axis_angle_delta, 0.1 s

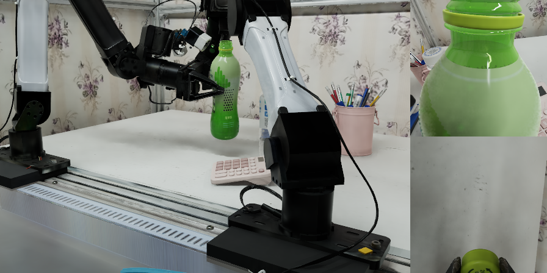R 430 136 166, 41 48 -78, 85 12 52, 29. L 294 6 167, 24 -96 -16, -96 -20 -21, 54. Camera -490 -482 265, 80 55 -22, 56 -83 0

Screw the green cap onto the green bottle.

right position: 1.9 1.2 2.6; rotation: 0.56 -0.80 0.19 7.6; gripper: 1.8
left position: 2.3 0.1 -3.0; rotation: 0.55 -0.23 0.81 4.7; gripper: 4.4
